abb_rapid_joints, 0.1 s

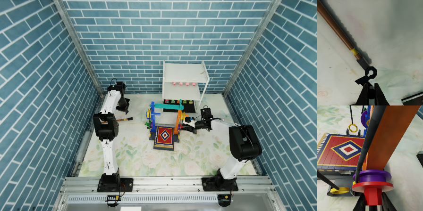R joints 7 101 54 -16 -56 -66, 338 -119 84, 15 86 -50, 99 -10 12, 24. L joints 0 131 125 -77 3 -71, 472 295 109, 13 -5 -99, 93 -33 14, 11. Camera -122 58 892, 63 -1 -78, -1 -100 0
T_ROB_R: MoveAbsJ [7.5,100.9,54.0,-15.6,-55.8,-66.3], vmax, fine, tool0;
T_ROB_R: g_MoveTo 23.6;
T_ROB_L: MoveAbsJ [0.0,130.6,124.8,-76.8,2.9,-70.8], vmax, fine, tool0;
T_ROB_L: g_MoveTo 10.5;

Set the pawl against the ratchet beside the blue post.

T_ROB_R: g_MoveTo 0.0;
T_ROB_L: MoveAbsJ [-1.3,131.1,126.7,-85.6,16.3,-77.5], vmax, fine, tool0;
T_ROB_L: g_MoveTo 0.0;
